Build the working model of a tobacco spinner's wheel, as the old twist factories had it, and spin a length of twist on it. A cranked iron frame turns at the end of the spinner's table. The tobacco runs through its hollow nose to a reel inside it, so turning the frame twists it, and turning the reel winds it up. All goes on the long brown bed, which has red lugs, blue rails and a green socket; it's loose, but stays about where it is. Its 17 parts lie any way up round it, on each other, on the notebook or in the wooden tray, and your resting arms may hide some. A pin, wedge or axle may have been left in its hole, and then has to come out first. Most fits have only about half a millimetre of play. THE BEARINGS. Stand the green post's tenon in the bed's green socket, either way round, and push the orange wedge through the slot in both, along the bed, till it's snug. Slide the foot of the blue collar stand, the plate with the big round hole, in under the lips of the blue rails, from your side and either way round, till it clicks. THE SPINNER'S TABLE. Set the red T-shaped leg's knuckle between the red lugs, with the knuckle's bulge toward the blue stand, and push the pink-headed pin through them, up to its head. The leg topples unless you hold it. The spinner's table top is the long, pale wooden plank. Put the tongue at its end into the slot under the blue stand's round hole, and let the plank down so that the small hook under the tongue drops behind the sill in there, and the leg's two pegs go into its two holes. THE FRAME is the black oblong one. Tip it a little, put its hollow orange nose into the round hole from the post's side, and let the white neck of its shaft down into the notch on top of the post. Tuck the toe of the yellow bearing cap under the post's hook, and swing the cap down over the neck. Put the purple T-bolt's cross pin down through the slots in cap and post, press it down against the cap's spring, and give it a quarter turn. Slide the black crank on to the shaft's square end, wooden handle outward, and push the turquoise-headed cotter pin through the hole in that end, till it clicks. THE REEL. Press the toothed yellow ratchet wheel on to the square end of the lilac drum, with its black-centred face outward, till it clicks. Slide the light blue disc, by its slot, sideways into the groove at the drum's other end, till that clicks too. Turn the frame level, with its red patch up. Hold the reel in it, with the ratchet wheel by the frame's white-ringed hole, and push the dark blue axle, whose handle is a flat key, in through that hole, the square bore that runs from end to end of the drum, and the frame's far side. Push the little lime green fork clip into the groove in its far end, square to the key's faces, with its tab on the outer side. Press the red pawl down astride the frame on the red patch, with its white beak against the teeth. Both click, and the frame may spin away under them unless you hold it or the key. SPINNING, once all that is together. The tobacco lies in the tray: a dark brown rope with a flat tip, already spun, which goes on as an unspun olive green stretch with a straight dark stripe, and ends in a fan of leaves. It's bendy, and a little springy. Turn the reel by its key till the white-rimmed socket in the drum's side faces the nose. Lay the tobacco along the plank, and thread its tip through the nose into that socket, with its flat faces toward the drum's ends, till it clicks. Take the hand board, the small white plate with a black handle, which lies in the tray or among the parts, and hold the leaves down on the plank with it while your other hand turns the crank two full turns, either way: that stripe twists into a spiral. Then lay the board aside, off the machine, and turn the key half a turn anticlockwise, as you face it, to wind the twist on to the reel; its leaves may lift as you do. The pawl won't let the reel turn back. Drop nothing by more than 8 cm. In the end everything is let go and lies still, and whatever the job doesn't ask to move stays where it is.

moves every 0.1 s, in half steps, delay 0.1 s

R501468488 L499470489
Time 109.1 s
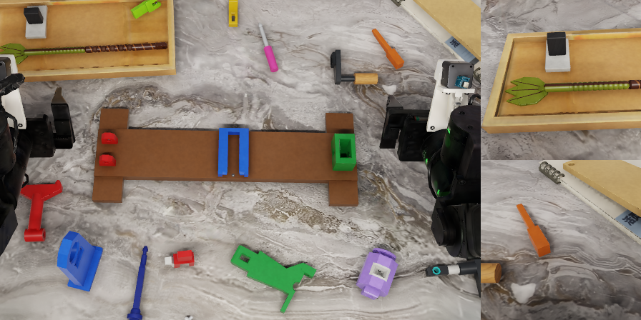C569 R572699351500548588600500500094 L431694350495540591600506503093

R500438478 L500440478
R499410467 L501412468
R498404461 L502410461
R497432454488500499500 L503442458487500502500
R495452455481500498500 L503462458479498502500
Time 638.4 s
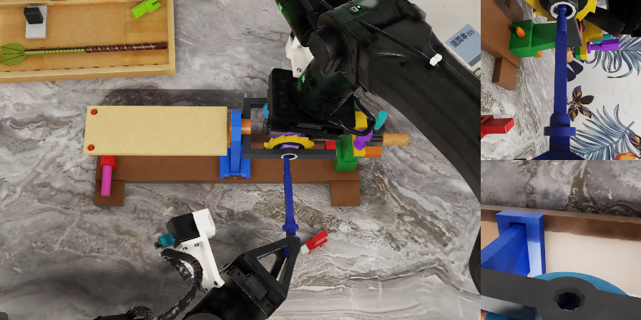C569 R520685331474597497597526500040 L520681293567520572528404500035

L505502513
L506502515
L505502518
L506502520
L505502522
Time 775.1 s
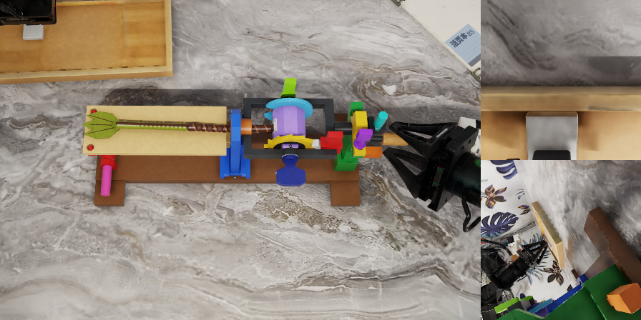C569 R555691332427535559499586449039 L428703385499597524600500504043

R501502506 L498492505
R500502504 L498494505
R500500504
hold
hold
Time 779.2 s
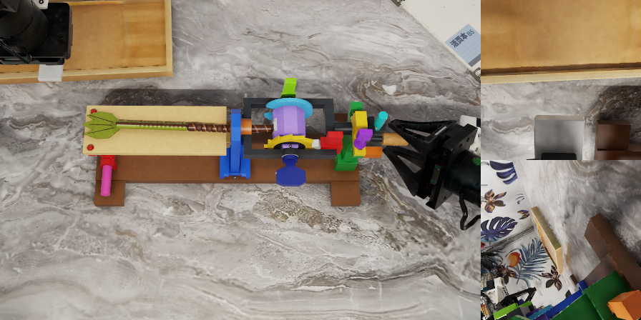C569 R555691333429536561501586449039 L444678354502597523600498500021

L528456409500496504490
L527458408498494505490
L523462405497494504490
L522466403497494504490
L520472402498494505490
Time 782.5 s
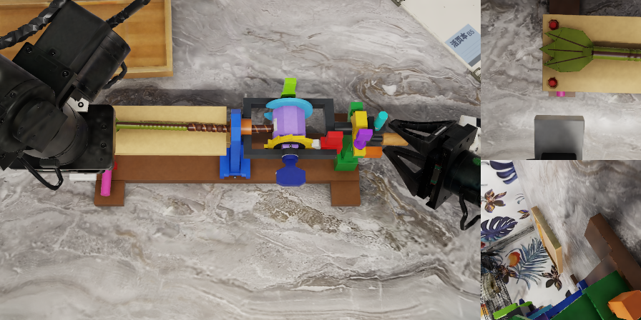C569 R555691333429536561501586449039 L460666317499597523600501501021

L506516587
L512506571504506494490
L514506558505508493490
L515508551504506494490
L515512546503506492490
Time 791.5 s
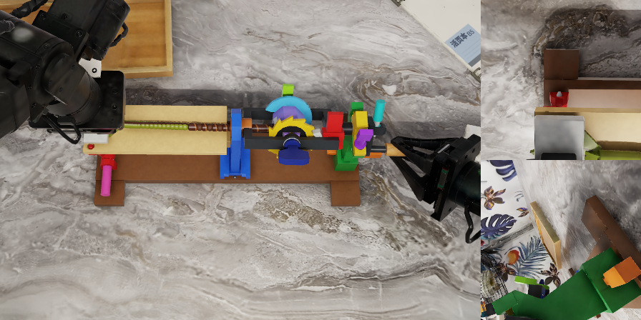C569 R556688328430537561501586449016 L461677333501597525600499499021

R497482486 L498526496
R498480487 L498526496
R499476489 L499526498
R497478490 L499526498
R499476494 L498526496
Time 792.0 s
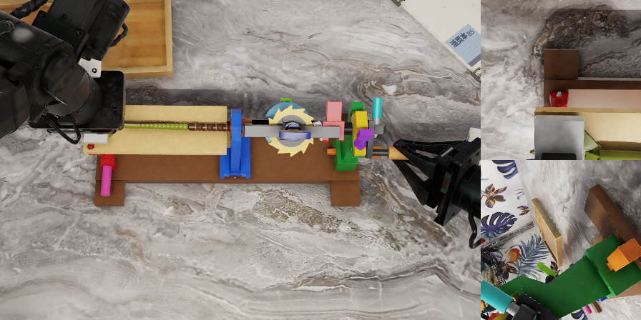C569 R556686326430537561501586449016 L461677333501597525600499499021

R498476496 L498526496
R499472498 L498526496
R497472499 L498526496
R499470503 L498526496
R498470505 L498526496
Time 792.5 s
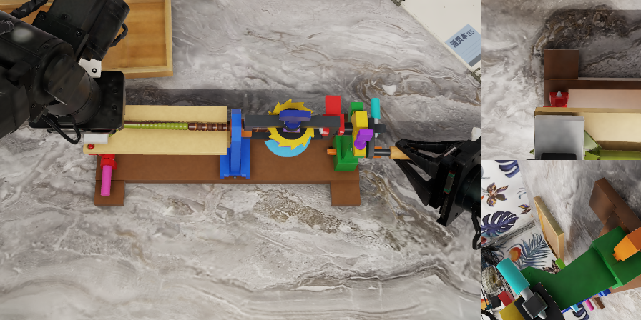C569 R555683325430538560501585448016 L461677333501597525600499499021

R499466507 L498526496
R498466510505498502500 L498526496
R497462513507498501500 L498526496
R499462516507498501500 L498526496
R499460521507498501500 L498526496
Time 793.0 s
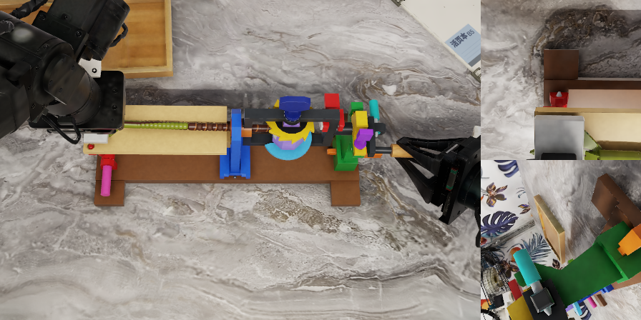C569 R555682325430539560500584446016 L461677333501597525600499499021

R500460522509498500500 L498526496
R502462526511500499500 L498526496
R502462530511500499500 L498526496
R501464533511500499500 L498526496
R500466531511500499500 L499524498
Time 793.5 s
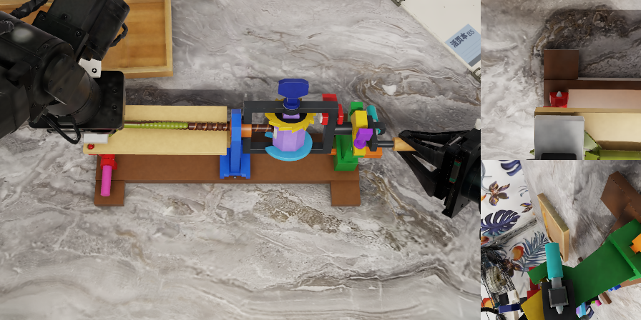C569 R556679327429538559500584446016 L461677333501597525600499499021

R500474531509500500500 L498526496
R501478533506500499500 L500526496
R500478536506500499500 L500526496
R499480534506500499500 L498526496
R499486532506502499500 L498526496
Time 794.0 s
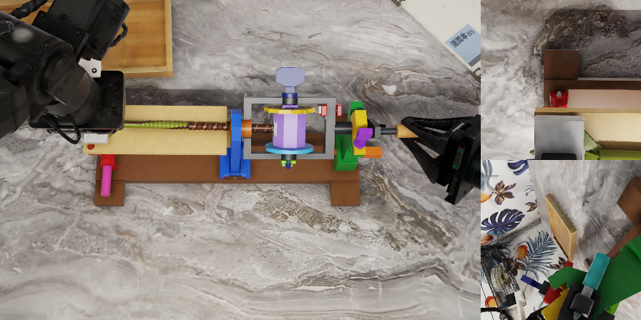C569 R556677330428537559500585447016 L461677333501597525600499499021

R499490532506502499500 L498526496
R499494534 L498526496
R499496532 L498526496
R499500530 L500524496
R499504528 L498524496
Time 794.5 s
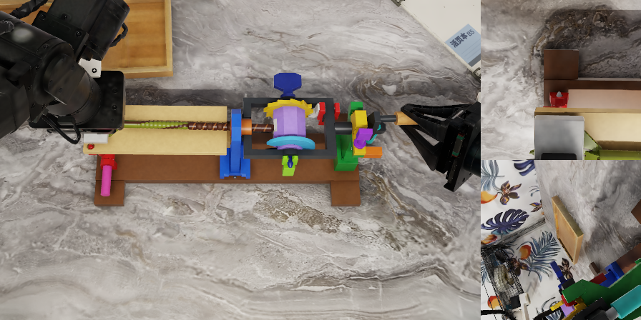C569 R556676334428535560500586449016 L461677333501597525600499499021

R499506530 L498524496
R500508527 L498524496
R499510525 L500524496
R500514522 L500526496
R501516524 L498526496
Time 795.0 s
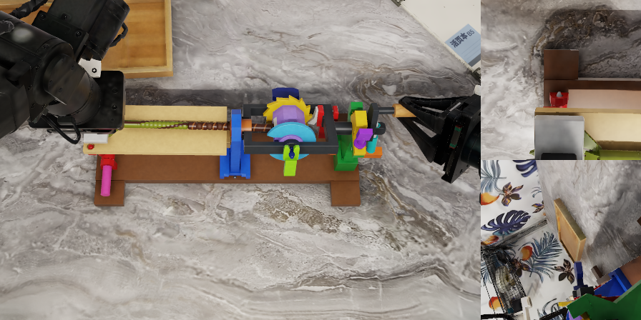C569 R555677337427534560499586450016 L461677333501597525600499499021

R500518522 L501526497
R500514518 L498526496
R502510513 L498526496
R501510511 L500526496
R500510509 L500526496
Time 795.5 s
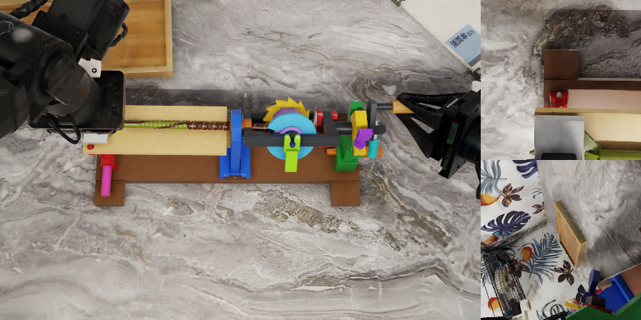C569 R555678339427534560500587451016 L461677333501597525600499499021

R501508511 L498526496
R502506508 L498526496
R503504505 L498526496
L500526496
L500526496
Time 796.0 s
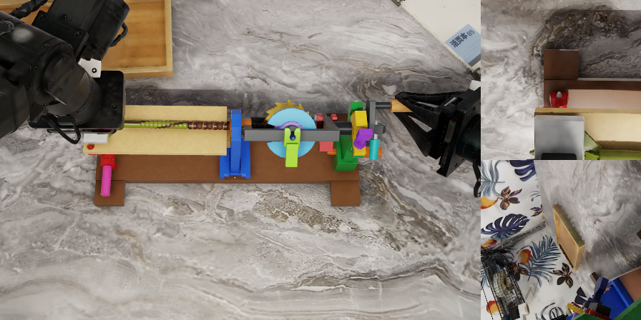C569 R555679340428535560500587450016 L461677333501597525600499499021

L498526496
L500526496
R501504502 L498526496
R500510504 L498526496
R499516507 L500526496
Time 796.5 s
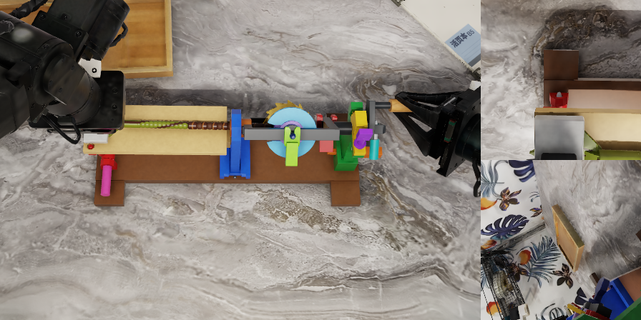C569 R555679340428535560500586449016 L461677333501597525600499499021

R499518507 L500526496
R500514504 L498526496
R500514500 L498526496
R500516500 L500526496
R501520497 L500528496
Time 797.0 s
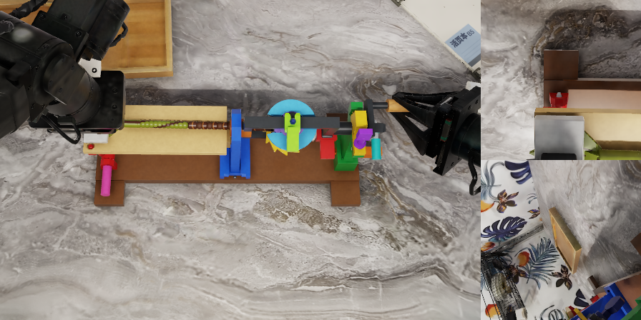C569 R555682341428536560500586449016 L461677333501597525600499499021

R503522496 L500528496
R503522492 L498528496
R502522490 L500528496
R503524487 L498526496
R502526486 L498526496
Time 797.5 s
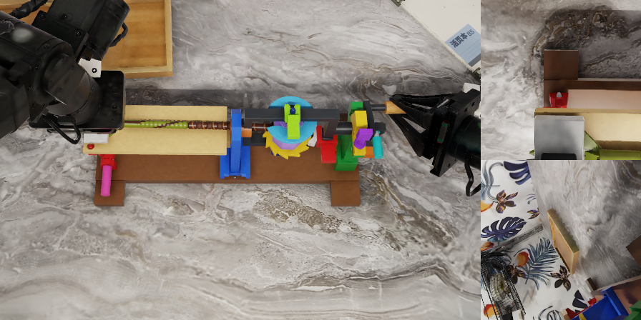C569 R555684341428535560500587450016 L461677333501597525600499499021

R502528481 L500526496
R502528479 L500526496
R502530474 L498526496
R501532472 L498526496
R501530470 L500528496
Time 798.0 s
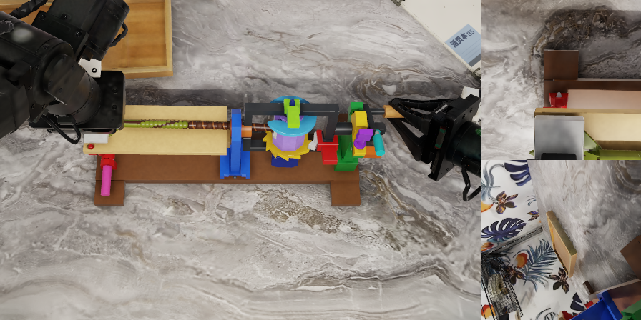C569 R555686341429534561500587452016 L461677333501597525600499499021

R499528467 L498528496
R498526465 L498528496
R498524465 L500528496
R498518465 L498526496
R497514463 L498526496
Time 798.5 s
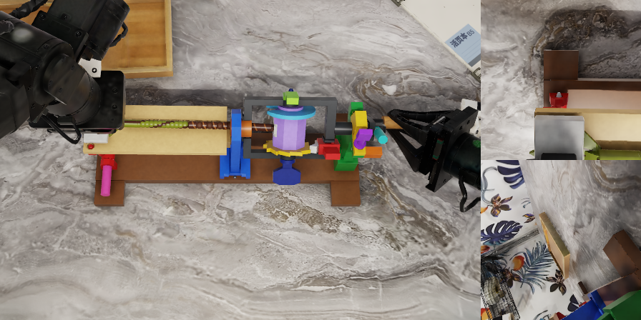C569 R555689338430536562500587450016 L461677333501597525600499499021

R498512461 L498526496
R498510461 L500526496
R498504461 L500528496
R498500461 L500528496
R497498459 L500528496
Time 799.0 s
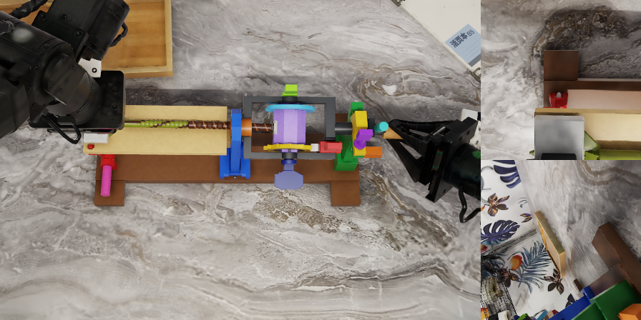C569 R555690335430536562500586450016 L461677333501597525600499499021

R496498462 L500528496
R495494464 L498528496
R496490466 L498528496
R495486464 L500528496
R496486466 L500528496
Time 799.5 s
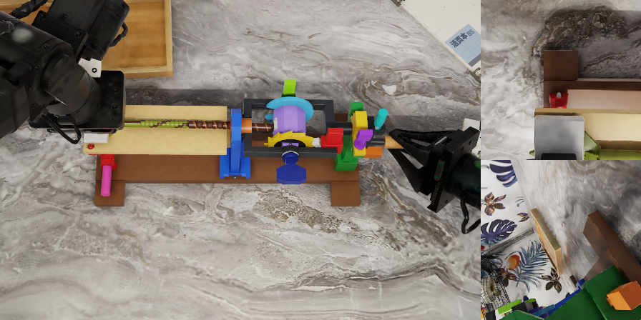C569 R556690331431538561501586448016 L461677333501597525600499499021

R495482469504494503500 L500528496
R494478471504494503500 L498526496
R495476473504494503500 L500526496
R496474475506494504500 L500526496
R496472479506494504500 L500528496
